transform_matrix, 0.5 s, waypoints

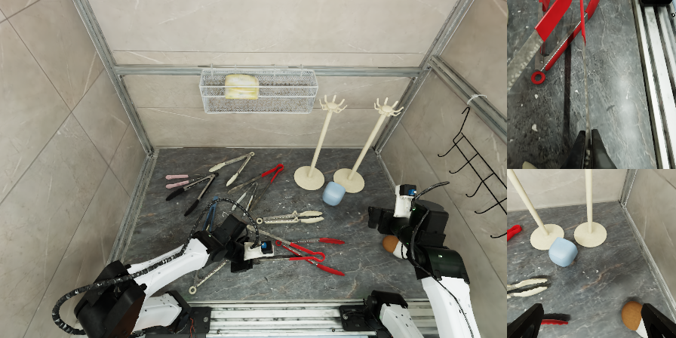R 250 -341 239, 82 -12 -56, -15 -99 0, 94. L 157 60 80, 1 -64 -77, -100 0 -1, 6. Camera -115 85 886, 64 -2 -77, -1 -100 1
right matrix: 0.558 -0.147 0.817 0.250 -0.083 -0.989 -0.121 -0.341 0.825 -0.001 -0.565 0.239; gripper: 0.094
left matrix: -0.010 -1.000 0.007 0.157 -0.770 0.003 -0.638 0.060 0.638 -0.012 -0.770 0.080; gripper: 0.006

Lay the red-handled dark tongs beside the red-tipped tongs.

right matrix: 0.553 -0.139 0.822 0.248 -0.074 -0.990 -0.117 -0.341 0.830 0.004 -0.558 0.245
left matrix: -0.095 -0.992 -0.088 0.122 -0.756 0.130 -0.642 0.057 0.648 0.005 -0.762 0.066; gripper: 0.000
